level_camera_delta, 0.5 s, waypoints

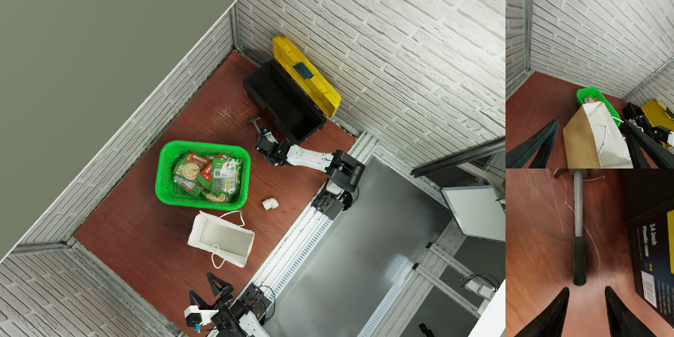R 86 1404 327, -9 94 32, 89 -7 45, 47. L -156 1051 -174, -60 21 77, 63 -47 62, 88. Camera 1443, 0 98 17, 100 0 0

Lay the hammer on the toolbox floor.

R479479513508499511499 L500500500
